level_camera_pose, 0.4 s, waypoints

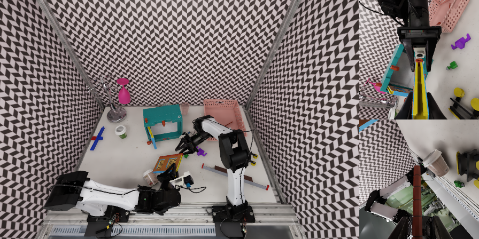R -13 720 379, -84 31 -44, 47 82 -32, 33. L -33 691 282, 28 20 94, 46 83 -31, 14. Camera 878, -1 77 64, 100 1 0
R497680345416531456547582468033 L492673320528520594546583469014

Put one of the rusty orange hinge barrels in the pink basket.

R489682342416531456546583469033 L492673320528520594546583469000
